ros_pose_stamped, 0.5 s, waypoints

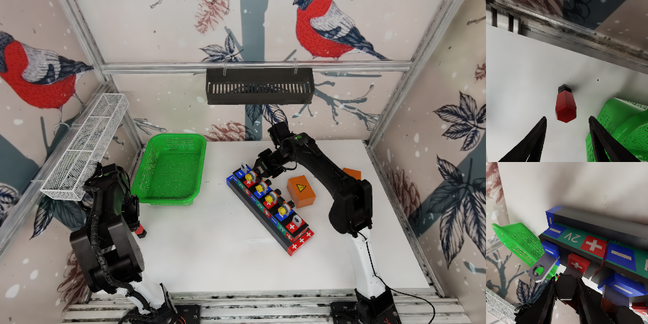R 458 8 142, 15 56 -81, -69 -53 -50, 26. L 277 452 104, 2 13 -99, 96 26 5, 56. Camera -111 72 887, 64 -1 -77, -2 -100 0
right_pose: {position: {x: 0.4577, y: 0.0080, z: 0.1425}, orientation: {x: -0.874, y: 0.376, z: 0.046, w: 0.303}}
right_gripper: {position: 0.0265}
left_pose: {position: {x: 0.2768, y: 0.4517, z: 0.1045}, orientation: {x: -0.606, y: -0.793, z: -0.057, w: 0.033}}
left_gripper: {position: 0.0559}

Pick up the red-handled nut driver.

right_pose: {position: {x: 0.4566, y: 0.0099, z: 0.1415}, orientation: {x: -0.876, y: 0.372, z: 0.050, w: 0.304}}
right_gripper: {position: 0.0000}
left_pose: {position: {x: 0.2759, y: 0.4494, z: 0.0408}, orientation: {x: -0.601, y: -0.799, z: 0.001, w: 0.004}}
left_gripper: {position: 0.0558}
